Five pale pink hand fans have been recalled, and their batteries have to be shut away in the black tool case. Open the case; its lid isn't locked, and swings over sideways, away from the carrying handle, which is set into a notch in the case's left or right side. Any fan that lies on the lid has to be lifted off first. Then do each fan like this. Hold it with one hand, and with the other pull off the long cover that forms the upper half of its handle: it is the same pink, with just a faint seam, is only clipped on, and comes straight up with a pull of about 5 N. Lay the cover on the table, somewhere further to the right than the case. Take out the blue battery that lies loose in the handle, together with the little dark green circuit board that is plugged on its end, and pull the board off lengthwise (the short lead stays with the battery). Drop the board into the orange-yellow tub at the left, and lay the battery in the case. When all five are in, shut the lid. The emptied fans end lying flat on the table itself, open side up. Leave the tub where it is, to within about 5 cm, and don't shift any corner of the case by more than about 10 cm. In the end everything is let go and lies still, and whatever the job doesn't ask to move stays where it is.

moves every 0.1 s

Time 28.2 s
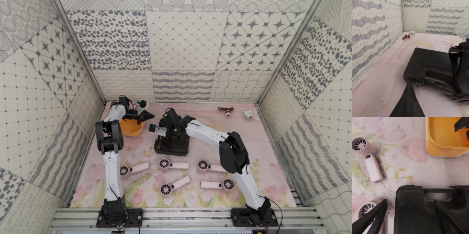C551 R477701367442581506512501599089 L468694408594531514515498401000

R485511504502503503500
R487511502501502502500
R489511500
R491511498
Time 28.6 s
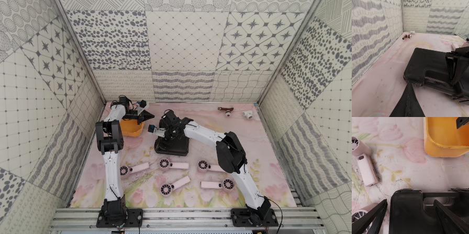C551 R475704369441581508513500599089 L468694408594531514515498401000

R493511497
R494512496
R495515495
R497516494
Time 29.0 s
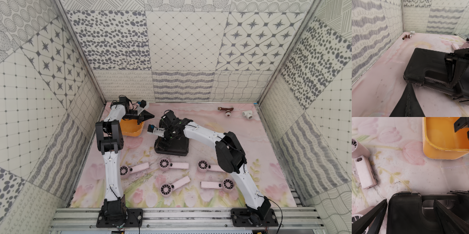C551 R474705370439579509513499599089 L468694408594531514515498401000

R498516493
R499516493
R500516493
R500516493498501498500
